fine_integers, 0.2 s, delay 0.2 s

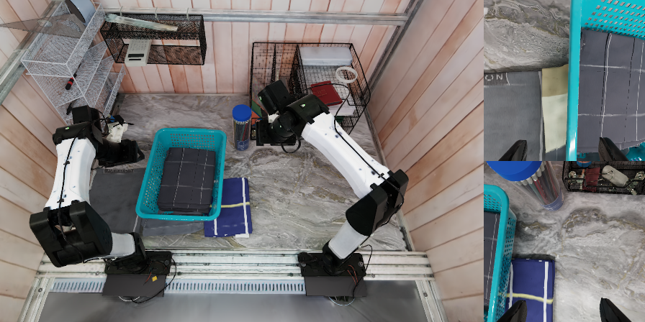R 315 -97 248, 39 18 -90, 11 -98 -15, 58. L 283 331 183, 37 -24 -90, 2 -96 26, 55. Camera -182 -14 909, 53 0 -85, 1 -100 1
31463,-9718,24803,-29093,-1161,-6075,5778,28252,33074,18342,28321,1014,5384,5477

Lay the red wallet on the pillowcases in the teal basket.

37373,-18625,25552,-29130,-3007,-6909,7210,28266,32877,17713,28268,778,5145,5536
